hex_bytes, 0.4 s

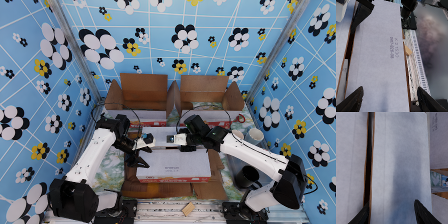R 63 685 390, -49 79 37, -1 -43 90, 58. L -82 650 284, 74 65 -20, -6 -24 -97, 76. Camera 886, 1 76 64, 100 -1 0

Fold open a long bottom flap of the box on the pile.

8828FB74274E8107745D480080080080080080030E
